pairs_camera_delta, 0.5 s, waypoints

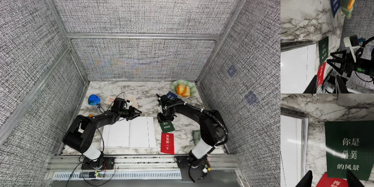R 169 212 881, -14 63 76, 96 -8 25, 54. L -7 150 857, 87 12 48, 43 -67 -61, 29. Camera 868, 2 -64 -77

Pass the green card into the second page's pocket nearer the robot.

R: position x=+34 y=+3 z=+21 rotation rx=-0.6 ry=+4.1 rz=-6.8 grip=+3 | L: position x=+78 y=+3 z=+37 rotation rx=+1.7 ry=+0.6 rz=-2.1 grip=-1
